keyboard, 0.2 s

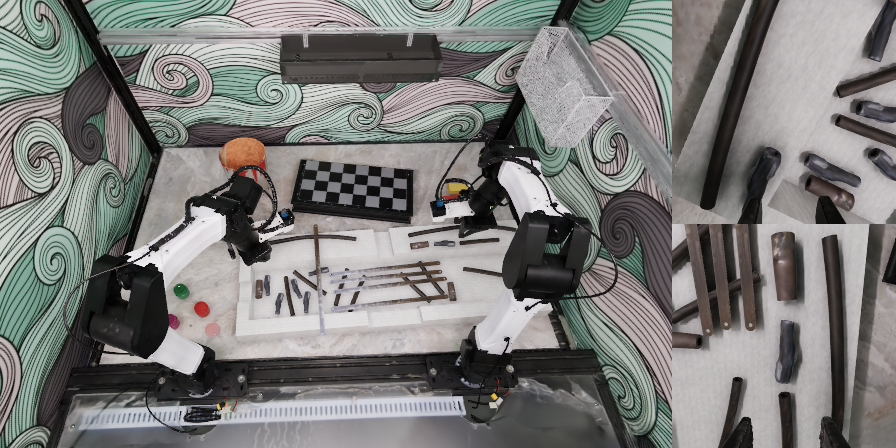R 319 783 509, -20 98 -1, -9 -1 100, 36. L -174 811 449, 19 97 16, 53 3 -85, 29. Camera 918, 1 83 55, 100 -1 0

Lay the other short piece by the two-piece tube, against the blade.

L> a13 w8 i1 e7 x1
